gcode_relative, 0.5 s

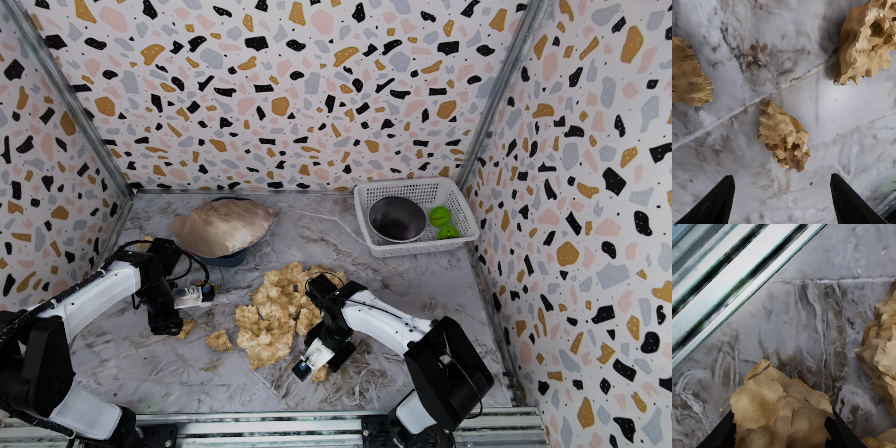R 146 -115 70, -23 28 -93, 70 72 4, 49. L 262 249 76, -1 1 -100, -95 -32 0, 68. Camera -130 -106 930, 63 -6 -78, -5 -100 4

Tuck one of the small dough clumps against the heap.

T1 G91 G1 X13.3 Y16.3 Z-26.6 A-1.0 B0.2 C0.2 S6.5
T2 G91 G1 X1.2 Y-0.5 Z-21.4 A-0.1 B-0.2 C0.1 S66.7
